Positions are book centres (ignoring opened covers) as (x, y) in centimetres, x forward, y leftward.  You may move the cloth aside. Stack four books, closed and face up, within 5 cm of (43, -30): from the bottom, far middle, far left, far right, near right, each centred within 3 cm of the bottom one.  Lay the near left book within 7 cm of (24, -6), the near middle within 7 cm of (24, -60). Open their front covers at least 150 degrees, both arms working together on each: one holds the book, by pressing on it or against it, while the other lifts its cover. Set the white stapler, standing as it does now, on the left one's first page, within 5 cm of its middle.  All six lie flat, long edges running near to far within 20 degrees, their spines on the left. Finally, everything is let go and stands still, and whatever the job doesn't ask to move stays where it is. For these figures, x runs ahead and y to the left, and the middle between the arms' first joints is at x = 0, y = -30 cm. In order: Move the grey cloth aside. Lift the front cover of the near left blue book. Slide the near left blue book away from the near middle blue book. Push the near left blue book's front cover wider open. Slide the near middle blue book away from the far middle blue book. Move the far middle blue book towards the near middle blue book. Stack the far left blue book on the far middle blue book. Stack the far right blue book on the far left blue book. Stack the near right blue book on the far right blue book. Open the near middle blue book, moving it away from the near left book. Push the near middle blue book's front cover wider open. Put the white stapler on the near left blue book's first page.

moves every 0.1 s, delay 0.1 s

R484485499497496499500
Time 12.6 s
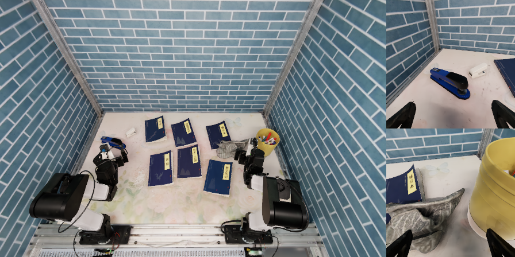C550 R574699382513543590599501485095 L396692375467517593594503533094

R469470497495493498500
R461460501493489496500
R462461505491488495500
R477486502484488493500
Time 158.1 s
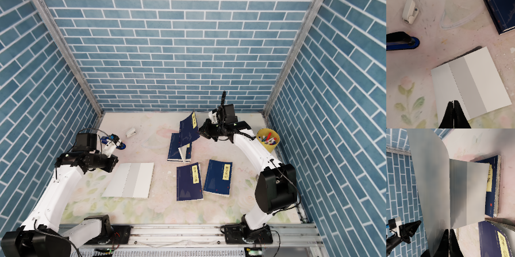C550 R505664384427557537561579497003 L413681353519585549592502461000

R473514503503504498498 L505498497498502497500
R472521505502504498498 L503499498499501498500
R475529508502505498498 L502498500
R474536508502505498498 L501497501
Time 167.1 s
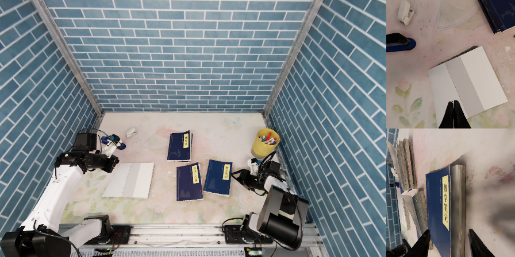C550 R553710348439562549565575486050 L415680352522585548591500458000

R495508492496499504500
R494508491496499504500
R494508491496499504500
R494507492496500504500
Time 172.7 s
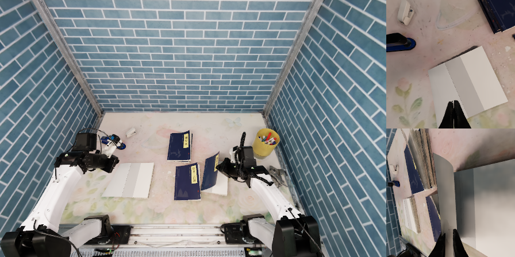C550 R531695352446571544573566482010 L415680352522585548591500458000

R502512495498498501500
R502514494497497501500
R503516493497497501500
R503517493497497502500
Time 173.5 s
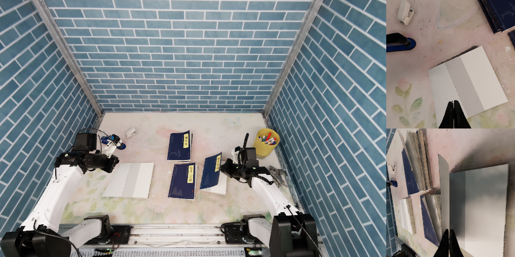C550 R534697353446571545574566485003 L415680352522585548591500458000

R498510493496498502498
R498509493497499502498
R498509493496499502498
R498509493496499502498
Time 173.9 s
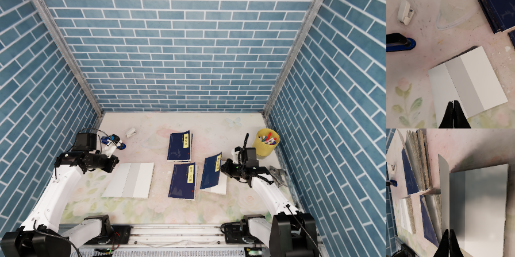C550 R534697353446571545574566485003 L415680352522585548591500458000

R498507493496499502498
R498506493497499501498
R498506493497499500498
R499505494497500500498
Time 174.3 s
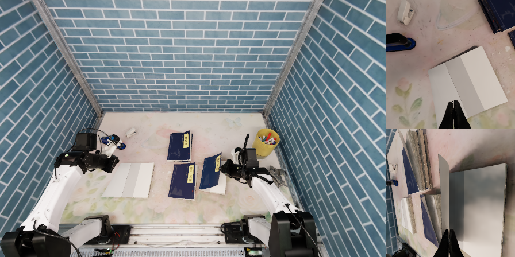C550 R534698353444570545573567486003 L415680352522585548591500458000

R500505494496500500498
R500505495496500500498
R500505495496500500498
R500504496
R500504496
R500504496
R500504496
R500504496
R500504496
R500503496
R500503496
R500503496
R501503496
R511482494499500503498
R521462492500500507498
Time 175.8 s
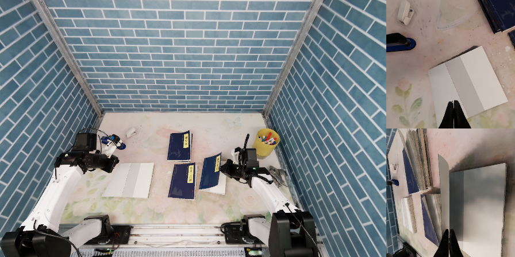C550 R534698353443570544572568485003 L415680352522585548591500458000

R530444493501500509498
R534429500508499510498
R529420509515496510498
R525420514517494510498
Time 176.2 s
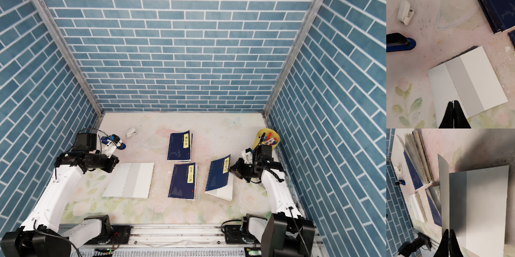C550 R544687348439570538564571472003 L415680352522585548591500458000

R508425522516492506498
R494426529516490503498
R479430539516490501498
R472433546516492501498
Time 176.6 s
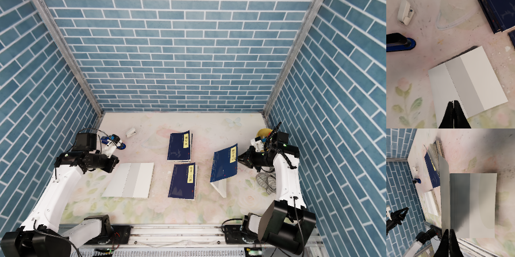C550 R548669352433565536561576476003 L415680352522585548591500458000

R470448549515495501498
R473459551515497501498
R477466550515499500498
R478470555518500499498
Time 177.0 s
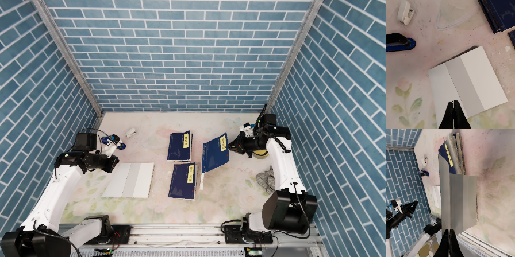C550 R536661360428564527561577480003 L415680352522585548591500458000

R477470558520500499498
R475470560521499500498
R484468552522500500498
R483468552522500501498
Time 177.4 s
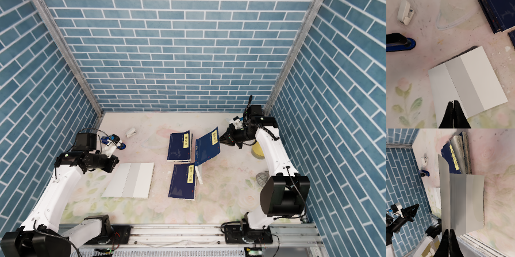C550 R528661370428565522562576480003 L415680352522585548591500458000

R480466553522500501498
R473465559523499501498
R479467551523499502498
R479467551522499502498
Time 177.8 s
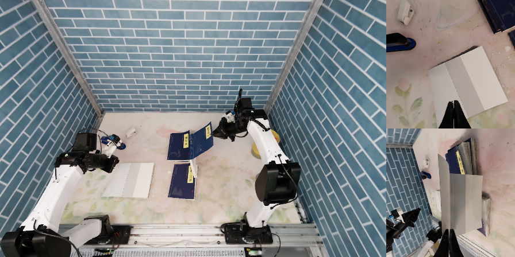C550 R521662379428566520563575482003 L415680352522585548591500458000

R478465553522499503498
R471463559522498503498
R477466547521499504498
R487475535520500504498
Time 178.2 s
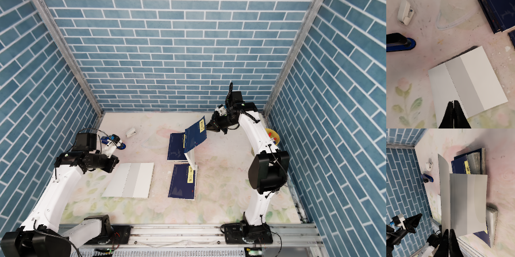C550 R514662389427566519564575485003 L415680352522585548591500458000

R496483525520501504498
R497489525520501504498
R497492524521501504498
R482483526523501504498
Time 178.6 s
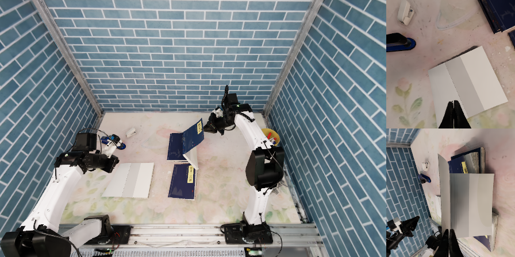C550 R512669390427567516565574483003 L415680352522585548591500458000

R468477527525501504498
R464470527525501504498
R464475528525502505498
R466480529524503506498
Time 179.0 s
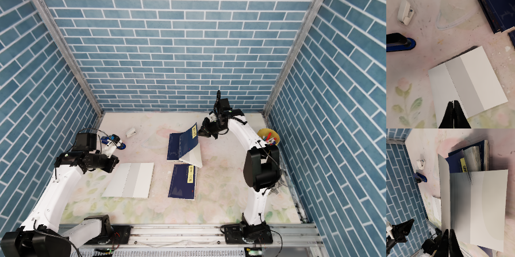C550 R504675389428568515566573484003 L415680352522585548591500458000

R465486530523503506498
R463487532523503507498
R471492534523503508498
R481500534522503507498
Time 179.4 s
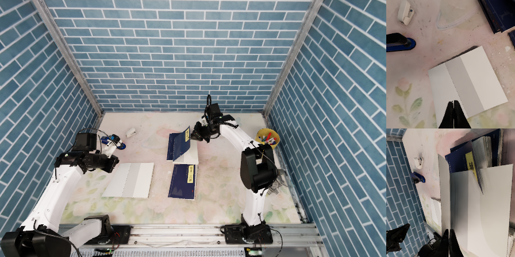C550 R495682387429568516567573486003 L415680352522585547591500458000

R489501535521504507498
R491497535521503506498
R493497532519503505498
R495500529516503504498
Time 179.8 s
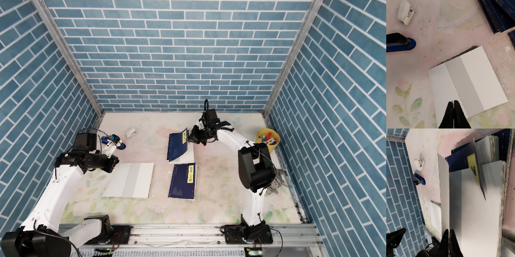C550 R492688389426565520564576490003 L415680352522585548591500458000

R497501527515504503498
R498502525513504502498
R499500524512504501498
R500501523511505500498
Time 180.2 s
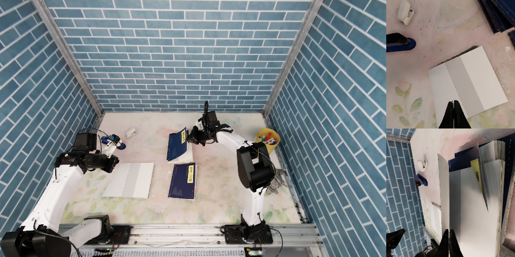C550 R491689390424562522562578494003 L415680352522585548591500458000

R501504522510505500498
R501506521510505499498
R502507521510505499498
R502506521509505499498
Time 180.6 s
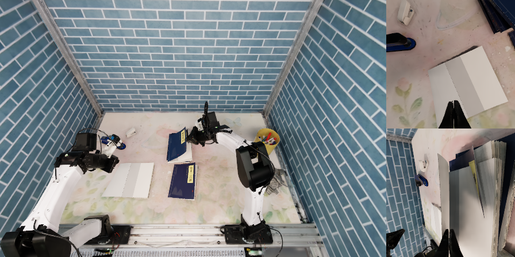C550 R490690391423560522561579495003 L415680352522585547591500458000

R503504521509506498498
R504502521509506498498
R504501520509506498498
R504501520509506498498
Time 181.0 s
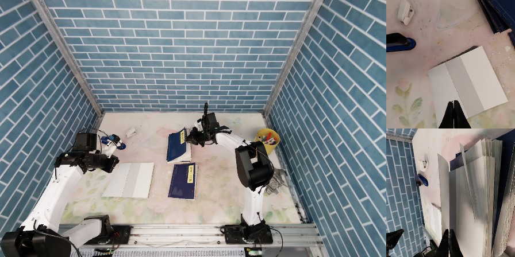C550 R490691391423559522560580496003 L415680352522585547591500458000

R504501520508506498498
R505500520508506498498
R505499519507506498498
R505498515506505498498
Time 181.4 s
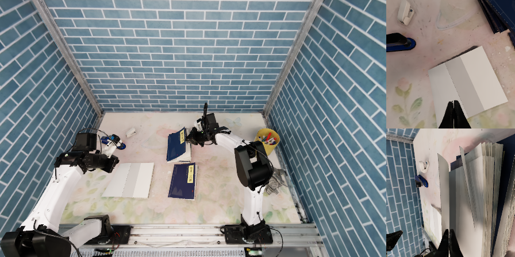C550 R489692392423559524560580498003 L415680352522585547591500458000

R505498512505504498498
R505498509504503498498
R504498506502502499498
R503499503
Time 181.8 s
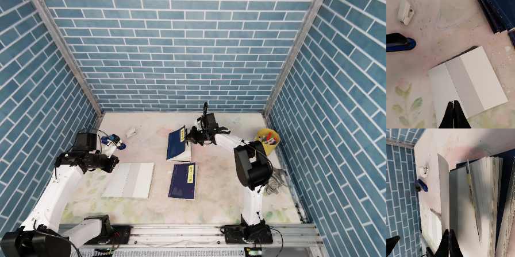C550 R490692395424559528561579500003 L415680352522585547591500458000

R503499502
R502499501
R502499500
R502499500
R502499500
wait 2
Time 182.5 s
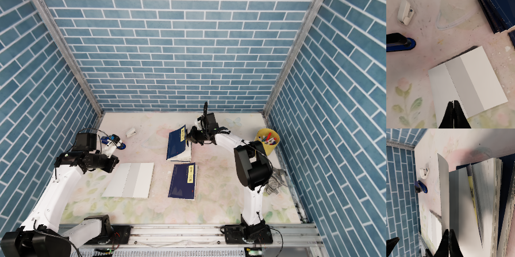C550 R490692395425559530561579500003 L415680352522585547591500458000

hold
hold
hold
R501502499500500500528
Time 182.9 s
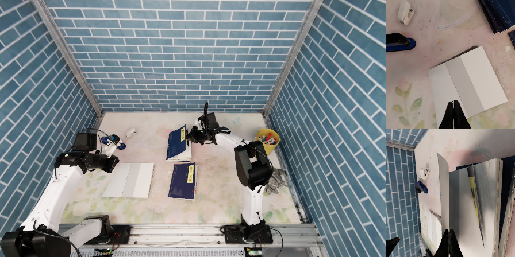C550 R490692396425559530561579500003 L415680352522585547591500458000

R503504499500500500528
R509512499501499501519
R509512496504495505500
R514500491506492507500
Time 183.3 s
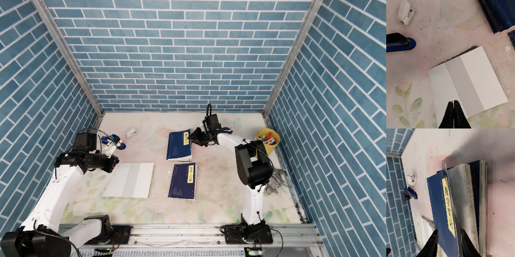C550 R498699396432566531567574489029 L415680352522585547591500458000

R518485489508491508500
R514471490511489510500
R507454488512487511500
R502440487513487511500
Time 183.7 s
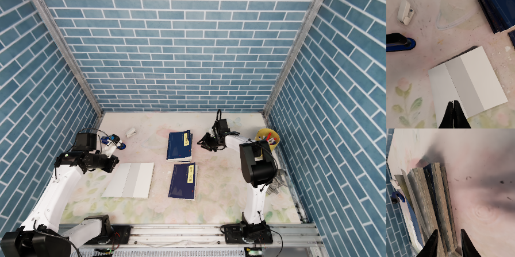C550 R512707394435570531568571482029 L415680352522585547591500458000

R501434486513487511500
R503434486512487511500
R501425489511487511500
R498414492511487510500
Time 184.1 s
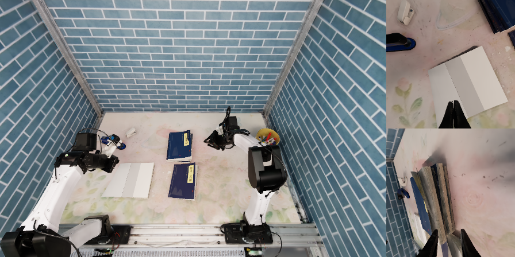C550 R520698392435569531568572484029 L415680352522585547591500458000

R488423494512487510500
R481440492512488510500
R478460489510488510500
R478470491509489510500
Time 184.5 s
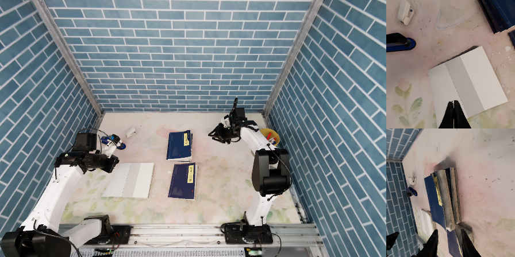C550 R524685392434568531568572486029 L415680352522585547591500458000

R477469494510489510500
R477468496511490510500
R480469497510491510500
R483472498509492509500
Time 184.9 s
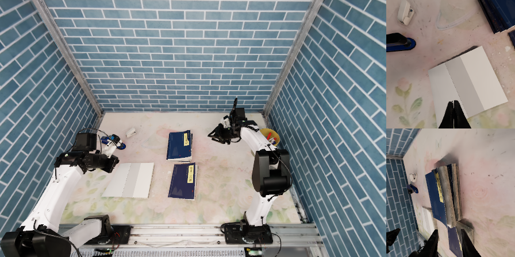C550 R523683391432566530567574489029 L415680352522585547591500458000

R486481498506494507500
R491490499503496505500
R495496500501498503500
R498498500
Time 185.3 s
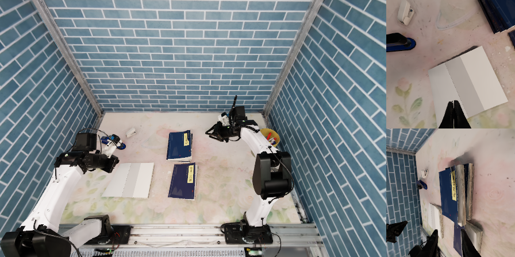C550 R519678390426560530562578498029 L415680352522585547591500458000

hold
hold
R501501501
R501502501
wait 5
R497504486499496493537 L513502495500499497500
